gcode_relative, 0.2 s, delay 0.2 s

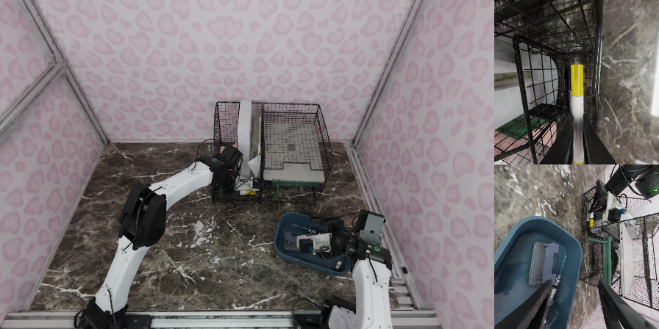R 239 -271 137, 62 51 -59, 68 1 73, 60. L 443 -35 47, 26 -30 -92, -96 3 -29, 13. Camera -127 -62 879, 65 -1 -76, -1 -100 1

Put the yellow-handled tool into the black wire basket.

T1 G91 G1 X0.0 Y0.0 Z0.0 A0.0 B0.0 C0.0 S60.5
T2 G91 G1 X-1.6 Y0.9 Z-0.6 A0.4 B0.2 C0.1 S24.2
